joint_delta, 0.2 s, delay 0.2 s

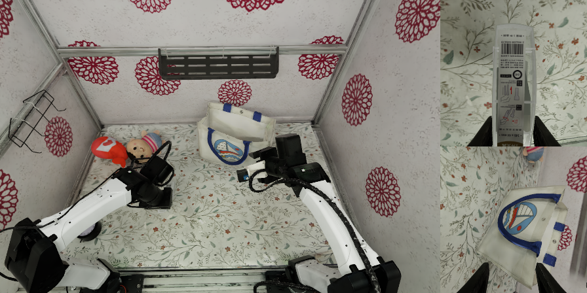R joints 12 68 66 -42 -19 -92, 317 -176 257, 61 46 -64, 64 19 74, 52. L joints -36 82 63 -58 -2 -33, 240 142 128, 21 -10 -97, -6 -99 9, 40. Camera -128 -56 892, 63 -1 -77, -2 -100 -1

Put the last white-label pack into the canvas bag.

R598366299657481441501 L534650703420783937460
